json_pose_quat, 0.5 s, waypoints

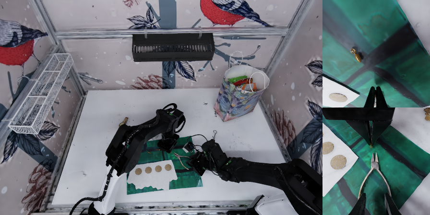R 244 -71 41, 43 55 -72, 79 -62 0, 29. L 309 25 25, -10 -6 -99, 80 -60 -4, 4. Camera -123 64 886, 64 0 -77, -2 -100 -1
{"right": {"position": [0.244, -0.071, 0.041], "rotation": [0.166, -0.833, -0.404, -0.338], "gripper": 0.029}, "left": {"position": [0.309, 0.025, 0.025], "rotation": [0.005, 0.892, 0.449, -0.058], "gripper": 0.004}}

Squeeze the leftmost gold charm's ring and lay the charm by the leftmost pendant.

{"right": {"position": [0.249, -0.068, 0.049], "rotation": [0.170, -0.829, -0.403, -0.350], "gripper": 0.022}, "left": {"position": [0.275, 0.099, 0.059], "rotation": [0.011, 0.870, 0.491, -0.032], "gripper": 0.000}}
